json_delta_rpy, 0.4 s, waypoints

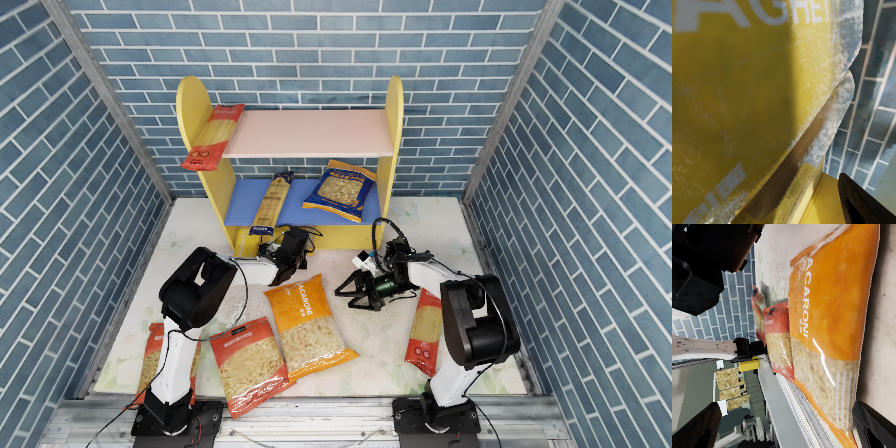R 254 -98 123, -12 91 -39, 8 -38 -92, 92. L 492 45 41, 82 -11 -57, 56 -6 82, 76. Camera -123 -65 881, 64 -1 -77, -1 -100 0

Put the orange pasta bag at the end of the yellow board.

{"right": {"position": {"x": -0.1, "y": 0.0, "z": -0.1}, "grip": 1.00}, "left": {"position": {"x": -155.6, "y": 11.0, "z": 56.4}, "rotation": {"roll": 13.6, "pitch": 8.5, "yaw": -15.4}, "grip": 0.83}}
